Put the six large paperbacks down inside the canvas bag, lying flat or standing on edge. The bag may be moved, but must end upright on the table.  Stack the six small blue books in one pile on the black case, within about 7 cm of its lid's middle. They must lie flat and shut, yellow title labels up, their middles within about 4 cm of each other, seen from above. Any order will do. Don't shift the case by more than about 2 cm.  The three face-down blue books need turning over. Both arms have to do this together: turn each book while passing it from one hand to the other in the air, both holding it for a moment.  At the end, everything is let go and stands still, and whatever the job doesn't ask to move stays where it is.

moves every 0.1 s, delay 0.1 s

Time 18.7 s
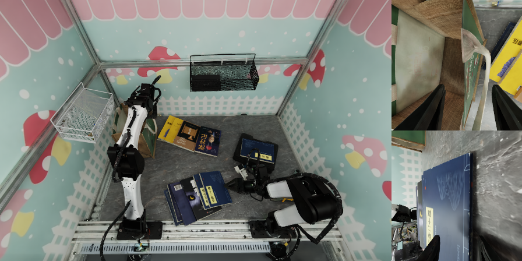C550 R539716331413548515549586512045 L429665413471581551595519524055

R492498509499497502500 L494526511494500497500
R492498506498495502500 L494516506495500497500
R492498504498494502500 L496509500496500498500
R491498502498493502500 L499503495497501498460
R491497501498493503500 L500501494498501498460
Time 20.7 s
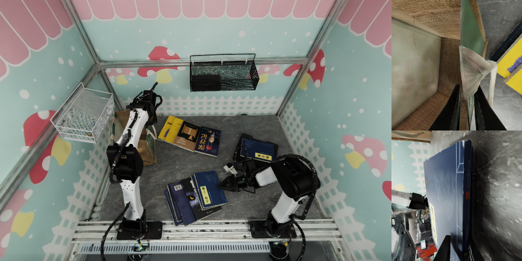C550 R529716331408537490537593506019 L426673405465584540591521537026

R500502503503499499482 L498495499501498503500
R500502503504499499490 L498494500502498503500
R500502503504499498490 L500495501
R500502502504500498490 L500496501
R500502502504500498490 L506483494
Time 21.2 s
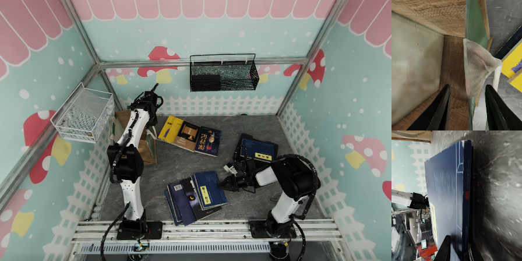C550 R529716331408537490536593505019 L426673404461584539589523539040

R500503502504500499490 L512470487
R502492502503500499490 L518458481501501500500
R504481502503500499490 L519452476501502500500
R507466502503500499490 L514459465500511505520
R509456502 L509468455498519510520
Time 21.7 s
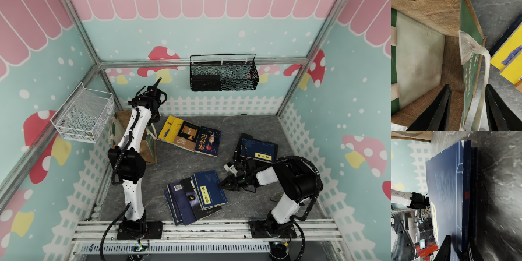C550 R529713331408538490537593508018 L432662401462582542590523537044

R510450500499500500485 L505475451497527514511
R512448499496501500487 L505473460500532516500
R513442500495503500489 L507476468502535517500
R514435501494506501491 L508480471501537518500
R516434506494515503492 L509481472501538519500
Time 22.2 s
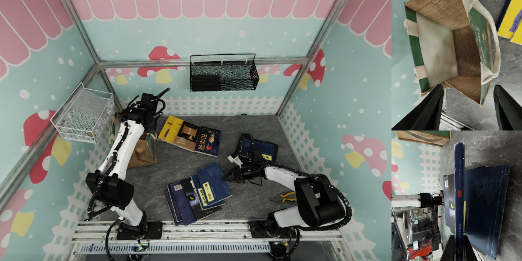C550 R532695334409541494539591514009 L434652379464578551592538506059

R519435512494523506492 L510480473501538518500
R521453517494534507492 L512480472501539518500
R521467523494541509492 L514481471500540517500
R522480528494546510492 L515482470499540517500
R523480536497549512492 L516483469499541518500
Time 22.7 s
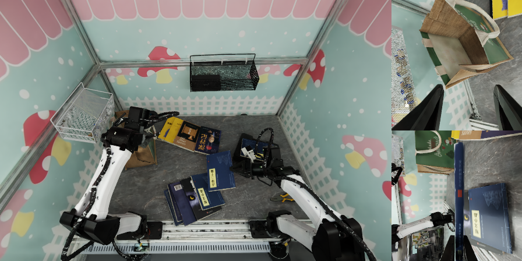C550 R539678338411540521542590507009 L435645364472571564578556473059

R525474543501551512492 L516486467498541518500
R526470544505552513492 L516489464496541519500
R531469544507553513492 L515496477495531514500
R536470543509555513492 L513502490495521508500
R543471541510557514492 L511505502496513504500
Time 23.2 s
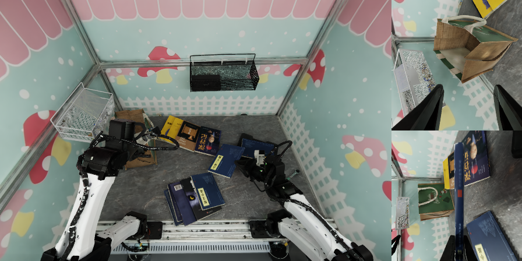C550 R548679348438540568537591480009 L437636349487566574546570445059

R547470539512558514492 L510503505498509501500
R553471537514559514492 L509502506499506500500
R557472534516559514492 L509501505499505499500
R558472530518559515492 L507501505500504498500
R558470526520559515492 L505499504
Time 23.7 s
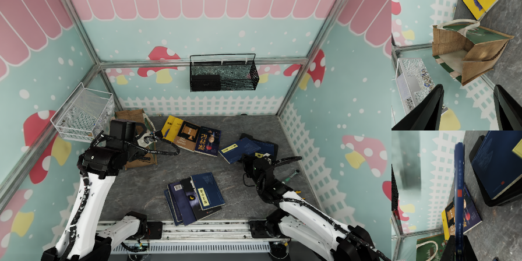C550 R561681360490538592525590465009 L439638349491569572539569439059

R557476525521556516492 L503497503
R556478524523554516492 L501497503
R547492521523540516492 L500497502
R540505517522528515492 L499497502
R526500510521516514492 L498498501
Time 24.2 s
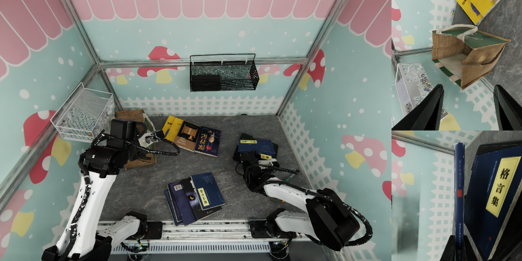C550 R579688368542531585507593463009 L441638350494569572538569438059

R514491506519510513492 L498499500
R507482504516506511492
R505481504514506510492
R506484503512505509492
R506486502511505509492
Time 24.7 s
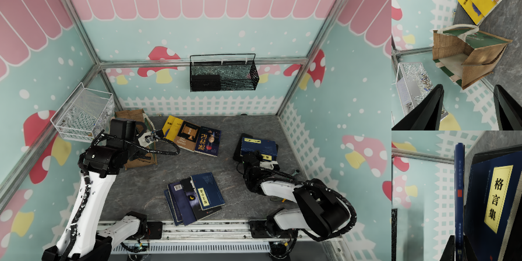C550 R583690370547526585501596470009 L440637350494568573538569439059

R505488502510504508492
R502491501507503506492
R501494500504502504492
R500497499
R499498500
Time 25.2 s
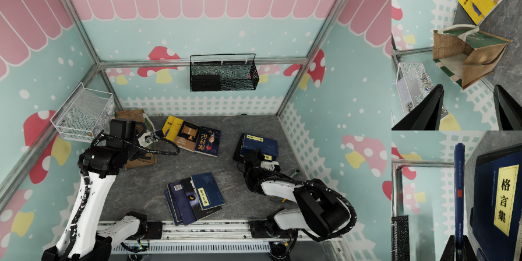C550 R584687370549522584493597479009 L440637350494568573539569439059

hold
hold
hold
R502509501499496498492
R504517503499492498492
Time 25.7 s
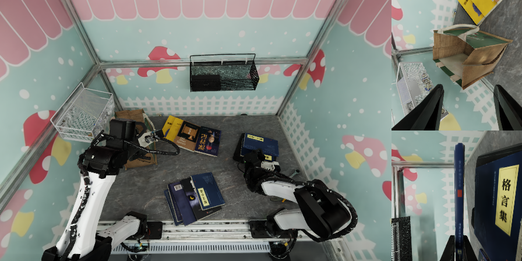C550 R584687370549522584491598480009 L440637350494568573539569439059

R505525504499489498492
R503530505498487498492
R497522506500488499492
R492512507503490500492
R490507505502492499532
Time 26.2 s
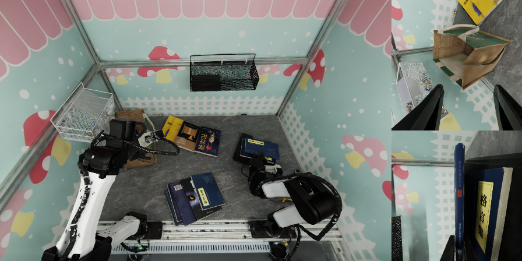C550 R588696370544523587494597477009 L440637350494568573539569439059

R491507502501494499532
R490506491500495499524
R487509482498495499500
R486503475497496498520
R487493473498498499520
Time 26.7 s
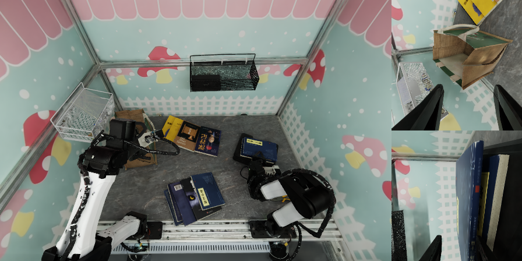C550 R585696368540521589495598480045 L440637350494568573539569439059

R489481478496497497511
R490481482491495494500
R485493504482486486500
R476505524475476479500
R467520540470466473500
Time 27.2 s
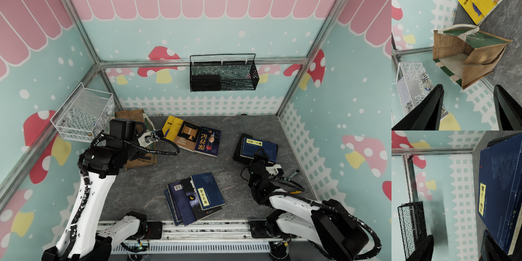C550 R580681363535514593492599488060 L440637350494568573539569439059

R462527544468460472500
R454530544469456473500
R449531542470454475500
R446537539471453476484
R447543536471453477484
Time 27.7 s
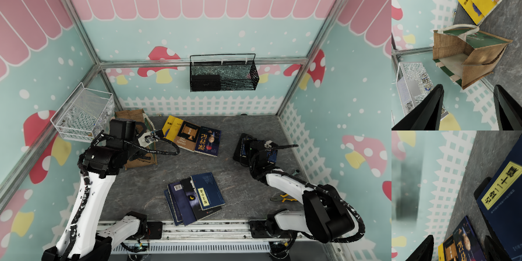C550 R569682384505537593532587463056 L440637350494568573539569439059

R447550533472454477492
R447554530472454478500
R447559527473455478500
R449561524473456479500
R456563513477464483500
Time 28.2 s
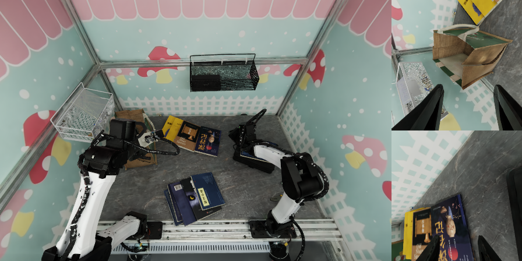C550 R551694403478563574571563467045 L440637350494568573539569439059

R463564502480472487500
R469565490484481492500
R472563489488487495500
R480546490492491498500
R487529494495494500500
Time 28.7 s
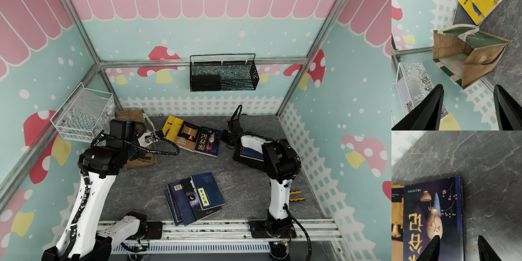C550 R540711408472577557585548477045 L440637350494568573539569439059

R492515497498495501500
R493511498498496501500
R494512496497496501500
R495513495497496501500
R495513496497496501500
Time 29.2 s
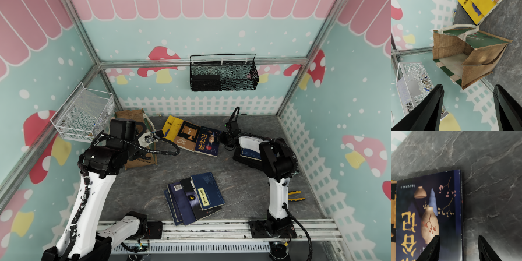C550 R538715408471578555586547478045 L440637350494568573539569439059

R496511496497497500500
R498508497
R499502499
hold
hold
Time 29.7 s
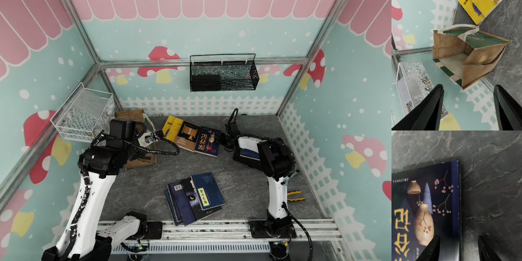C550 R537718407470580552586546480045 L440637350494568573539569439059

hold
hold
hold
hold
hold
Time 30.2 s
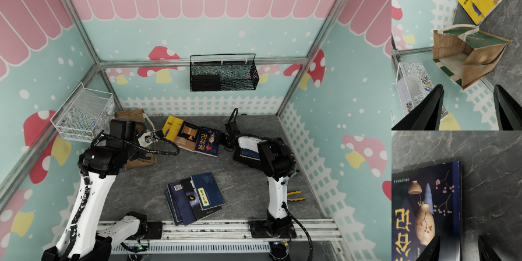C550 R537718407469580552586546480045 L440637350494568573539569439059

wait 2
R495508498
R491516495
R487513497500500502500
R485509499499500504500
R488508499498499508500
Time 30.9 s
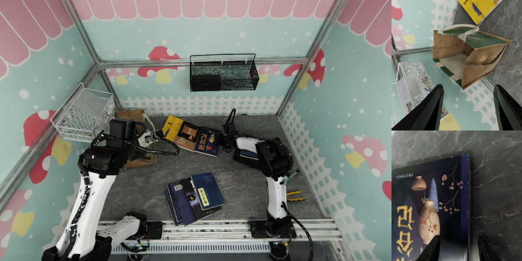C550 R534718406468579552586547482045 L440637350494568573539569439059

R488507500496497511500
R486507501496496514500
R484507501495495516500
R481507500495494517500
R479507500495493518500
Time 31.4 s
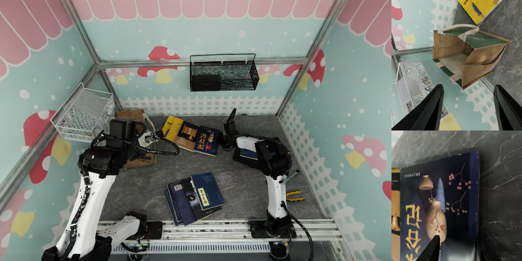C550 R531718408458576550581556484045 L440637350494568573539569439059

R478507499495492518500
R477507498495492518500
R478507496494492518500
R478507496494492518500
R478507495494492518500
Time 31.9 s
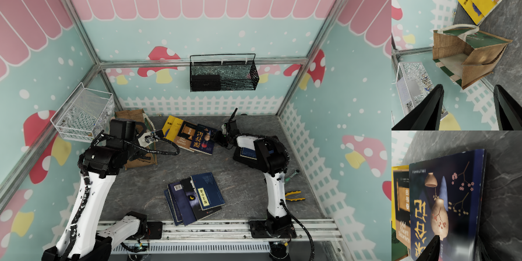C550 R525717410441567545571570488045 L440637350494568573539569439059

R478507495494491518500
R478507495494491517500
R478507495494491517500
R479507494493491517500
R480507494493492517500
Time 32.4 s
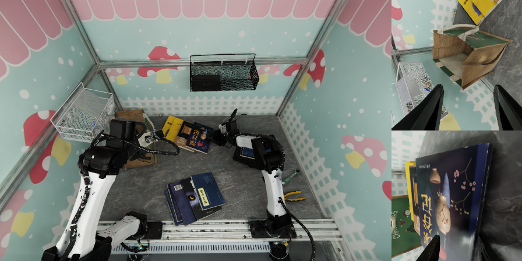C550 R519716412426556538557582491044 L440637350494568573539569439059

R480507494493492517500
R481506494494492517500
R479507495494492515500
R478507495494493513500
R476507496495495508500
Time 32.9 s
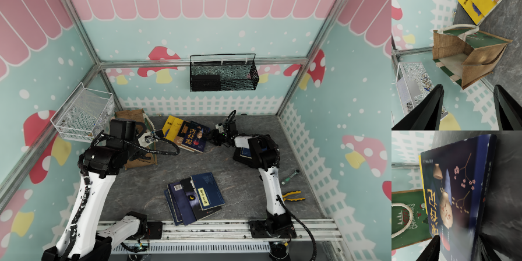C550 R513716413414542530541591492044 L440637350494568573539569439059

R473508496496496505500
R470508496497497503500
R468508495497497502500
R468508495497498501500
R470508496497499500500
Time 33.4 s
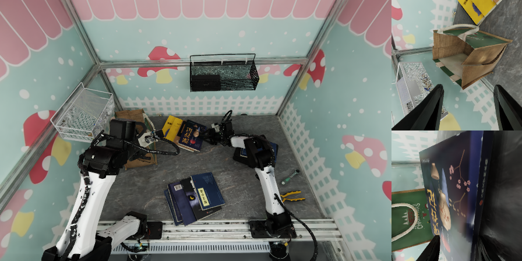C550 R506716415411537527536593492044 L440637350494568573539569439059

R481509497
R490509498
R497509497497500500460
R500509496498500500460
R500506497499500501474
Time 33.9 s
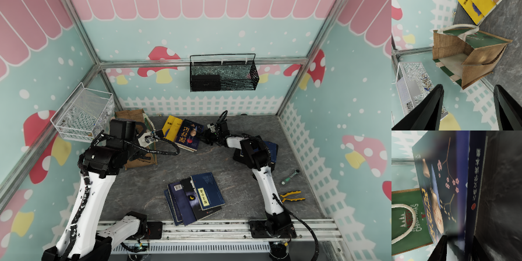C550 R500717414411538526537593491027 L440637350494568573539569439059

R500506496499500500474
R500506496498500500474
R500507496
R502496496
R504486495
R506472494
R508458493
R511443492
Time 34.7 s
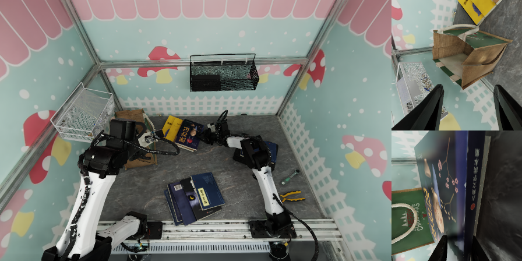C550 R501715414411537525536593491025 L440637350494568573539569439059

R512436491499500500477
R512435482497501502481
R513439473495501504485
R513444461492501506488 L525500493506505502500
R512437456493501509489 L550500486512510503500
